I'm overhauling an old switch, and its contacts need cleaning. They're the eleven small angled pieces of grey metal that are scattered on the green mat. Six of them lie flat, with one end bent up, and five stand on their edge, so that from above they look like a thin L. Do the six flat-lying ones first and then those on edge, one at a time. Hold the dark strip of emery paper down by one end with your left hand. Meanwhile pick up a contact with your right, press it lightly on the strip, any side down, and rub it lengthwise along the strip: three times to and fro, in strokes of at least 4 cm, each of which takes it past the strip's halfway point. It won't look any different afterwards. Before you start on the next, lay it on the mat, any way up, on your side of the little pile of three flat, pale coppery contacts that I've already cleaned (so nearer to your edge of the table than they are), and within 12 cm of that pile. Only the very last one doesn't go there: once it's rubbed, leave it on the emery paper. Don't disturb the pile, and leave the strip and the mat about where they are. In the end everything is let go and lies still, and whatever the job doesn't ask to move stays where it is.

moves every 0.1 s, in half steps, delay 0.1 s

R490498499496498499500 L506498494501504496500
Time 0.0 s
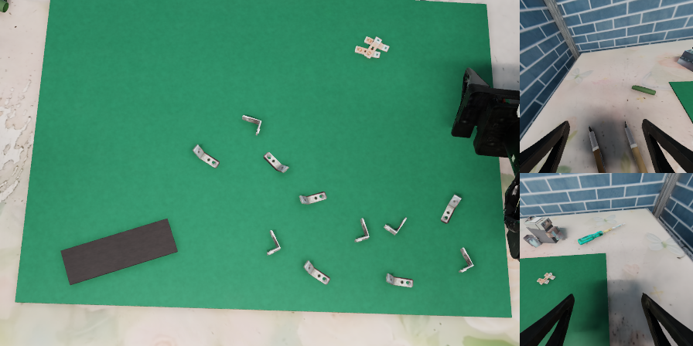C570 R583700349505547588600502493092 L414692346483539591598516511092

R482496496494494497500 L513496490501506490500
R452488492486486492493 L530492476503516480490
R426472492482478487493 L542480466506524469490
R392460489472466480486 L563470450504536450483
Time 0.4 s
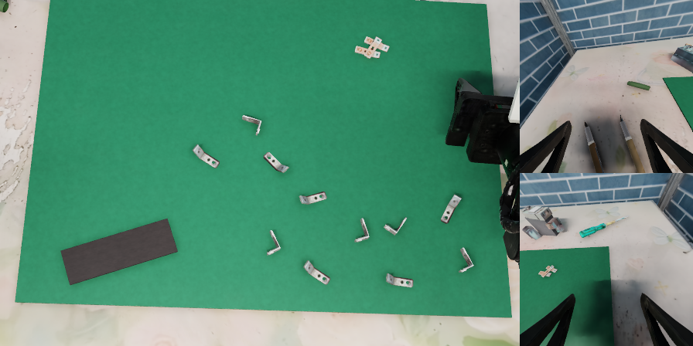C570 R579702347502553585600501497088 L416694344489541591599512507085

R375462481462460476490 L580470439500544438488
R354478465446454469483 L606480422487556425479
R343494448432450464488 L623492408476566417485
R339508436425448459482 L632510395460570415477
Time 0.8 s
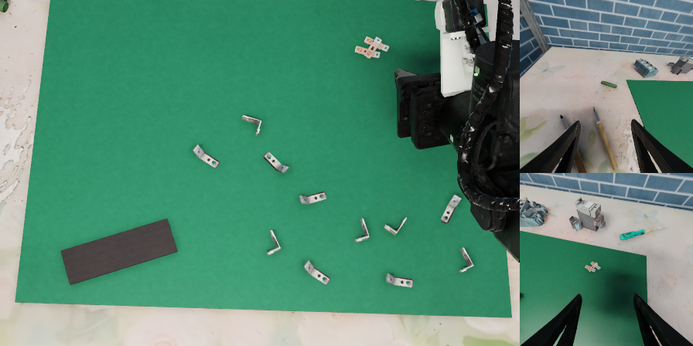C570 R555693347488565575597492522068 L426689335519539590598483487061

R343522429421448455487 L637522388447574417484
R351540420419448451481 L638536381435576424477
R357542417421446449488 L634542376428574428485
R371538420426448452485 L625544382425570440481
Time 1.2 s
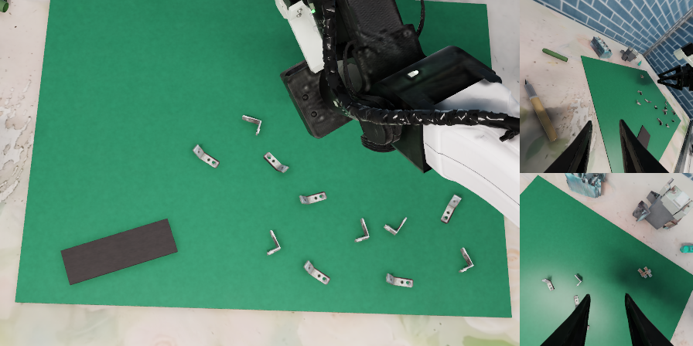C570 R524692343483587546583488555044 L444692321561542567576444467031

R384532421431450456490 L618540389426566449488
R412528424439458462489 L596526409438554463487
R432524427446464466493 L576514429450544473493
R466516432456474473494 L552502450465532482500
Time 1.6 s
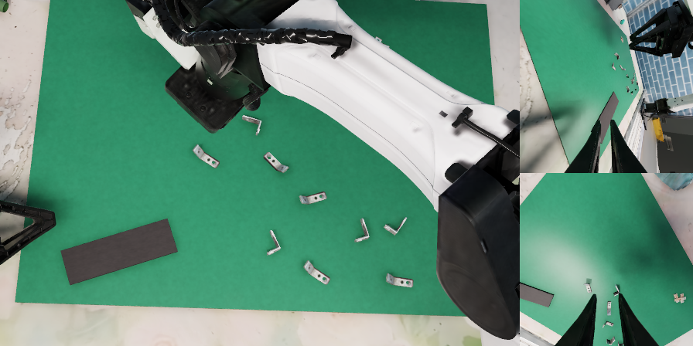C570 R500696338491598518565492576028 L461702305585544529551418475010

R487510442463480478500 L538498464474522486500
R507504450472488483500 L521492479483514489500
R514502460479492487500 L514490486490510490500
R514504463484494490500 L510490493493506493500
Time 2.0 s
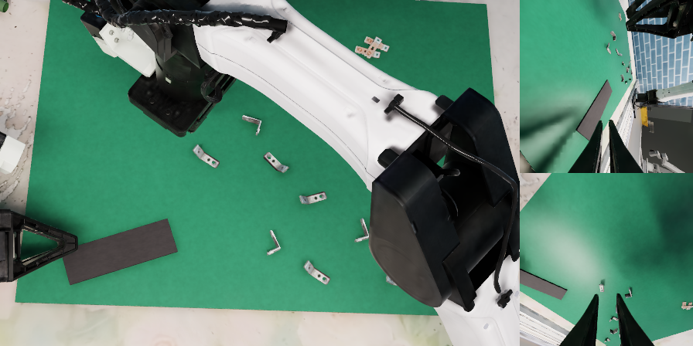C570 R494697335497600506558496582024 L465704301589543516545413480008

R511504469486496492500 L508488494496506493500
R507504473489496494500 L508488494496506493500
R506504475489496494500 L508488494497506494500
R504504479490496496500 L507492496497504494500
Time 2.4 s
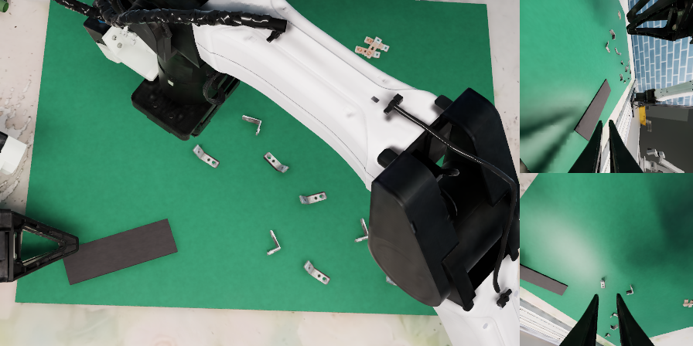C570 R495697333499600503557498582024 L466703300590542514544412481008

R501504484493498496500 L504496496
R500502492 L503498497
hold
hold
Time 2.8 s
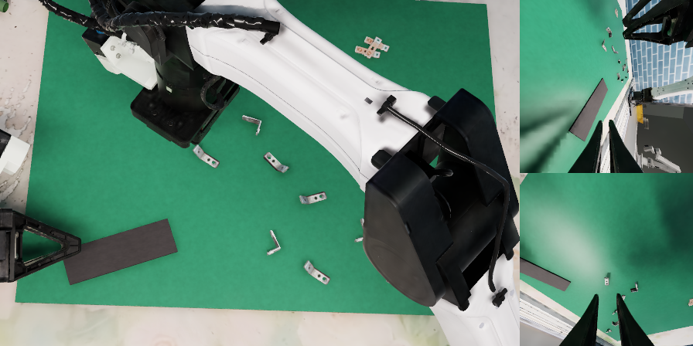C570 R496698331501600500556500583024 L467702300591540512542411481008

hold
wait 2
R506500497501498501500 L501502501
R513500490501496501500 L503506500
R518508484501492501500 L506510500
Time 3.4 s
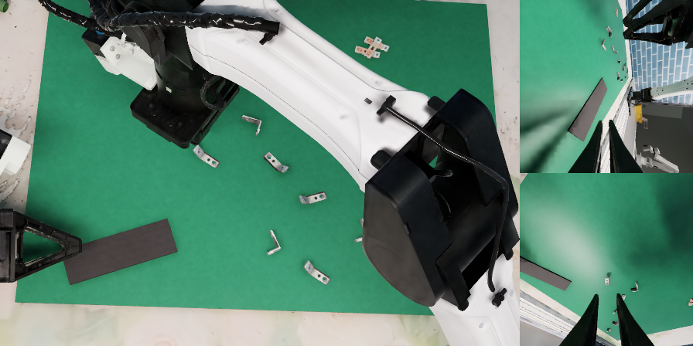C570 R496698330502600499556500583024 L467702300591540512541411482008

R520508483503490503500 L507514499
R508504494507492507500 L503518497500500506500
R499506504511496511500 L499522496500498508500
R493512510511498511500 L493526496500498511500
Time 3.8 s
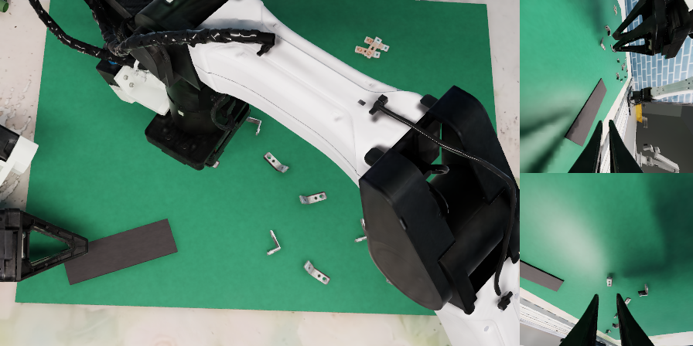C570 R500705326506600495553501585024 L468703300591539511540411481008

R494518509510498510500 L489530497499498516500
R492512511510498510500 L486534497499498518500
R493510510509498508500 L483534497500498520500
R494506509507498507500 L482534501502498521500
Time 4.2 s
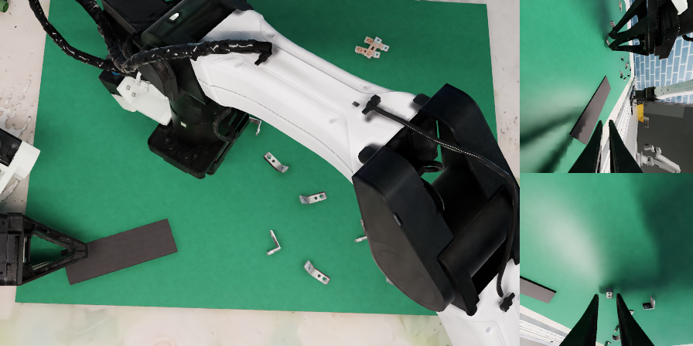C570 R499710327504600497553500585024 L468705299590542510544412482008

R497506506506498506500 L482532501502498521500
R499506504506500506500 L482532501499496521500
R500508503 L482532499497496520500
R500506503 L482532496496496518500
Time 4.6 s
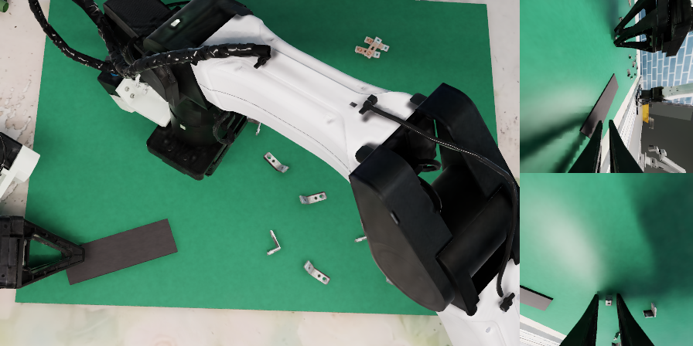C570 R499712327503600499552500585024 L466708299587548510549414483008

R500504503 L483530494497496517500
R501508501 L486524497497496514500
R501510501 L487520499500496511500
R501510501 L489518497499498510500
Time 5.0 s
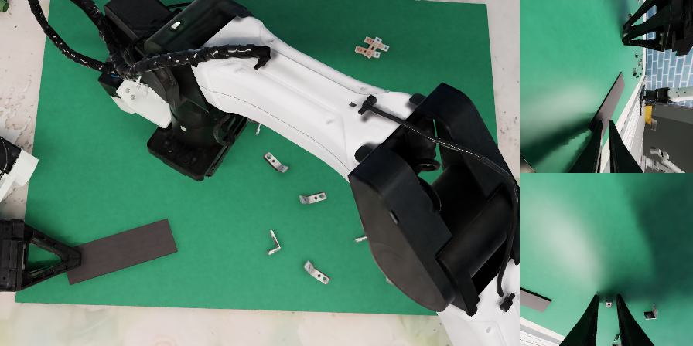C570 R499712327502600499552500585024 L465710298585551510552416485008

R501510501 L489516497499498510500
R501510501 L490516499500498508500
R501510501 L490516499500498508500
R501510501 L490516499500498508500
R501510501 L490516499499496510500
R501510501 L492516497497496508500
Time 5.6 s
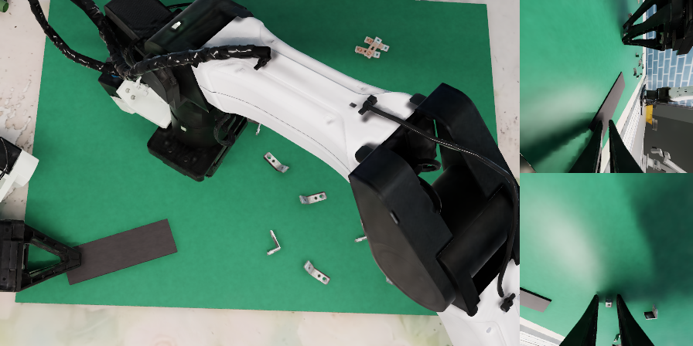C570 R499712327502600499552500585024 L465710298585552510553416484008

R501510501 L492514497497496508500
R501510501 L492514497497496506500
R499494504 L493512496497498506500
R496476507503502503500 L493512496497498506500
R496476507 L493512496497498506500
R494478509 L493512496496498507500
R500490503 L494512494496498507500
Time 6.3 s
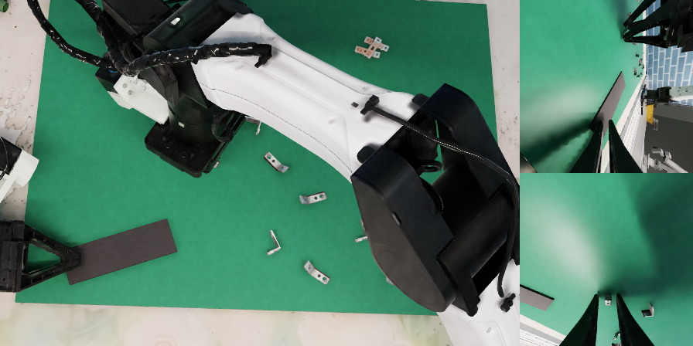C570 R498711328501600500552500585024 L465710298585552510553417483007

R503498500 L493512496496496507500
R501500501 L493512496496496507500
R501504501 L493512496496496507500
L493512496496496507500
L493512496496496507500
L493512496497496506500
L493512496497496506500
L493512496497496506500
L494512494496496507500
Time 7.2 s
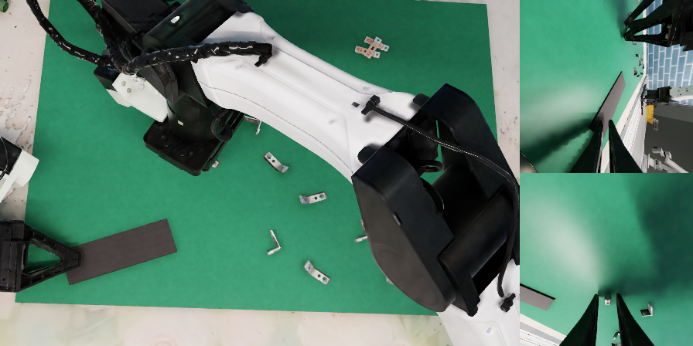C570 R498711328501600500552499585024 L465710298585552510553417483007

L494512494496496507500
L493512496496496507500
L492512497497496506500
L493512496497496506500
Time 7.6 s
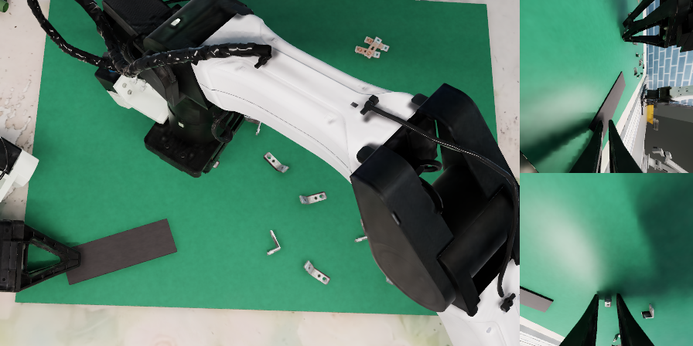C570 R498711328501600500552499585024 L465710298585552510553417483007

L493512496496496507500
L494512494496496507500
L494512497497496506500
L493512496497496506500
L493512496497496506500
L493512496497496506500
L493512496497496506500
L493512496496496507500
L494512494497498506500
L496512496497498506500
L493512496497496506500
L493512496497496506500
L493512496497496506500
L496512496497498506500
L494512494497498506500
L493512496497496506500
L493512496497496506500
R500496500500500500477 L496512496497498506500
R500496500500500500477 L496512496497498506500
R500496500500500500493 L494512497497496506500
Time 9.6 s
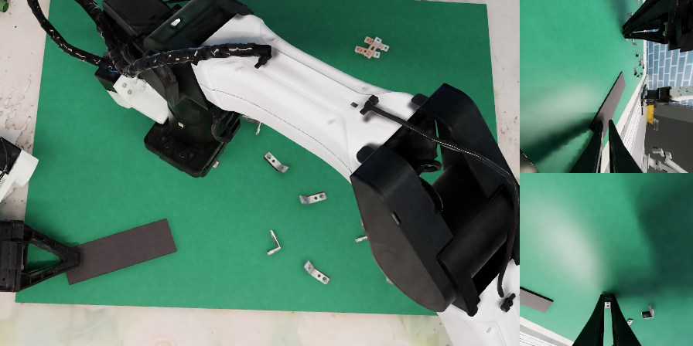C570 R498711328501600500553499585008 L465710298585552510553417483007

R500496500500500500494 L493512496497496506500
R500498500500500500494 L493512496497496506500
R500496500500500500494 L494512497497496506500
R500480500 L494512497497496506500
R500462500 L494512497497496506500
R491446489499512501494 L491518494494496509500
R482436482499526504494 L489524492492494511500
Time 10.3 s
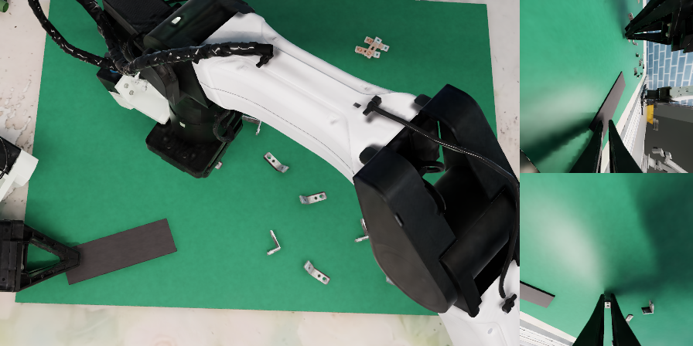C570 R498709328502600499553500585008 L465710298585552510553417483007

R467446451497556506494 L484530487490494516500
R452460421493582507494 L482538485487492518500
R440498398492600509494 L479542482486492520500
R442534391489610509494 L476548479483490523500
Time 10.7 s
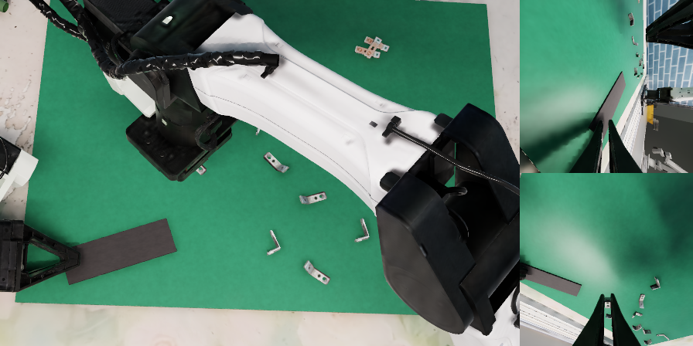C570 R494700321498600500573502568008 L465710298585552510553417483007

R454554418490598507494 L476546479483490523500
R456552451494582509494 L476546479483490523500
R463538486501556510494 L476546479485490521500
R472530503503534508494 L476546482486490523500
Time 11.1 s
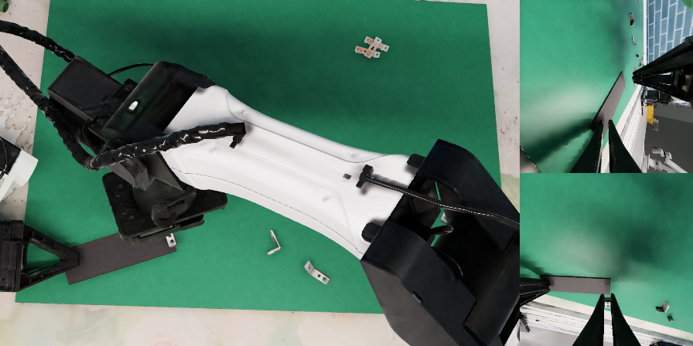C570 R489707306497600495595504532008 L465710298585552510553417483007

R480528506504516507494 L476546479485492521500
R484528504503508506494 L476546479485492521500
R487526501 L476546479485492521500
R487518501 L477546480486492523500
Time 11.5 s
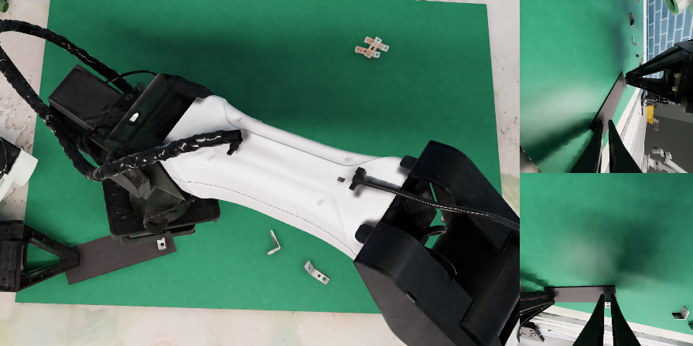C570 R488709307494600496598506521008 L465710298585552510553417483007

R489516503 L477546480486492523500
R490516501 L477546480486492523500
R492516500 L476546482486492523500
R493516499 L476546482486492523500
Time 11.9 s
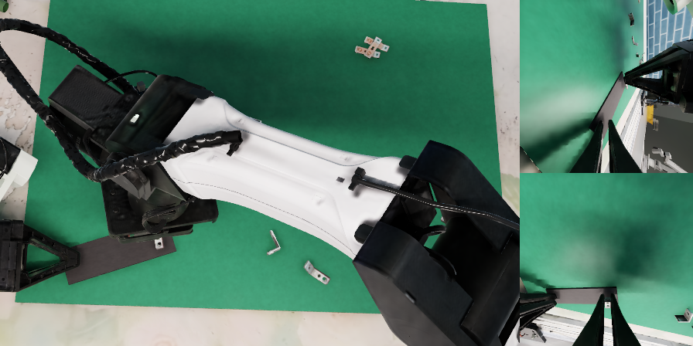C570 R487709307493600497598507520008 L465710298585552510553417484007

R494516500 L476546482486492523500
R497514497 L476546482486492523500
R499514499 L476546482486492523500
R501514499 L477546480486492523500
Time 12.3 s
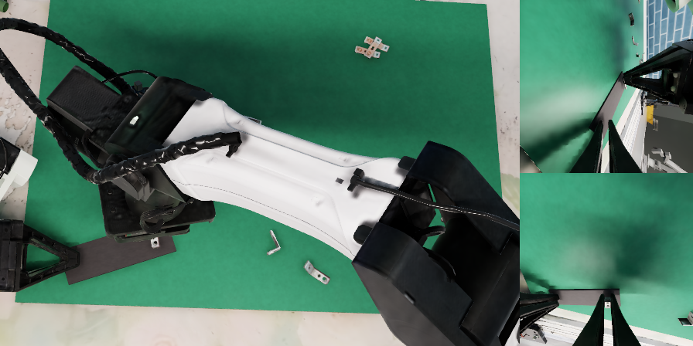C570 R486710307492600498597509521008 L465710298585552510553417484007

R504512499 L477546480486492523500
R504512499 L476546482486492523500
R504506499 L476546482486492523500
L476546482486492523500
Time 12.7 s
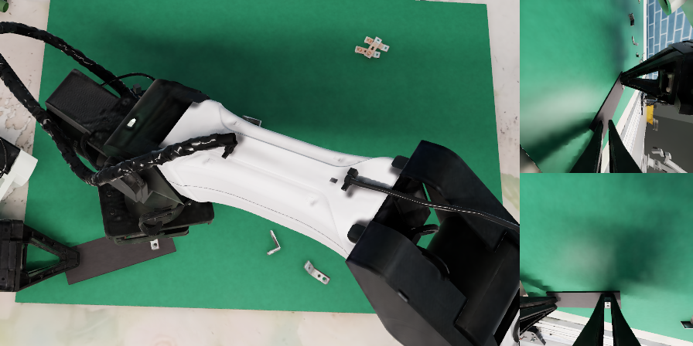C570 R486711307492600497597508521008 L465710298585552510553417484007

R501504499 L477546480486492523500
R470504490 L477546480486492523500
R439502482 L476546482486492523500
R408502474 L476546482486492523500
R397502465 L476546482486492523500
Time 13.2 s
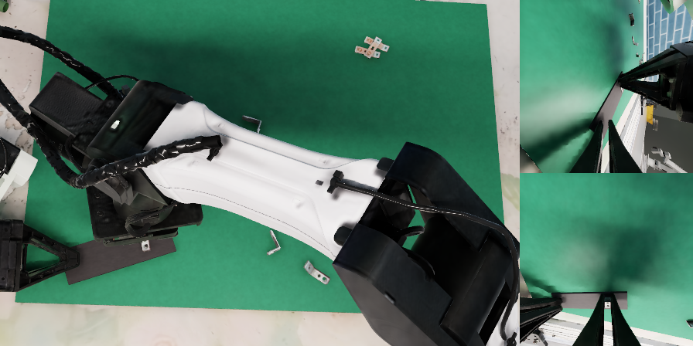C570 R481711306494600498598507521008 L465710298585552510553417484007

R421502469 L477546480486492523500
R448502476494504503494 L477546480486492523500
R479502487496504501494 L476546482486492523500
R490502493 L476546482486492523500
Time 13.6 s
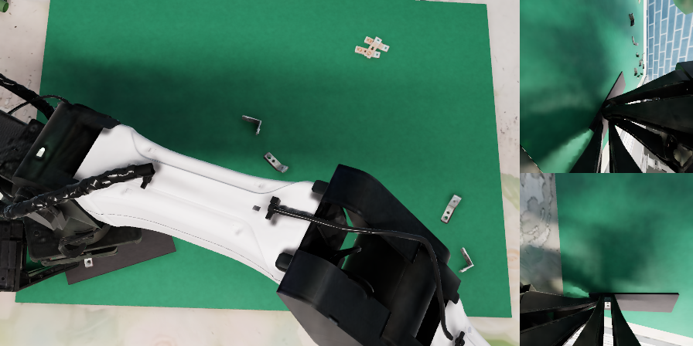C570 R469711302493600498597508522008 L465710298585552510553417484007

R497504497497502500494 L476546482486492523500
R504506499497502497494 L477546480486492523500
R503506500 L477544480486492523500
R501506499 L476546482487492524500
R503506500 L476546482489492523500
R503506500 L477546480487492521500
R503506500 L477546480486492523500
R501506499 L477546480486492523500
R501506499 L476546479486492523500
R501504499 L477546480486492523500
R501504499 L477546480486492523500
R500504500 L477546480486492523500
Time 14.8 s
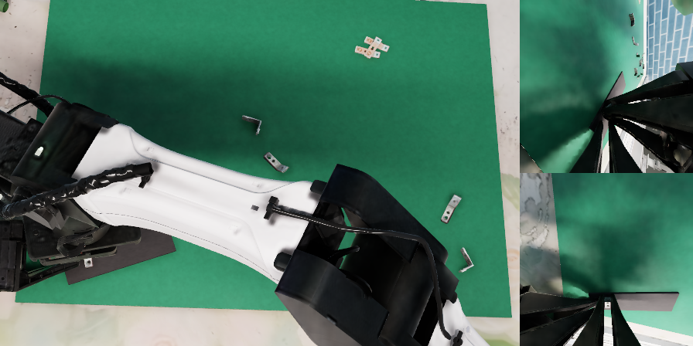C570 R469711302493600498597507521008 L465710298585552510553417484007

R500504500 L477546480486492523500
R500504500 L477546480486492523500
R501504499 L477546480486492523500
R503504500 L477546480486492523500
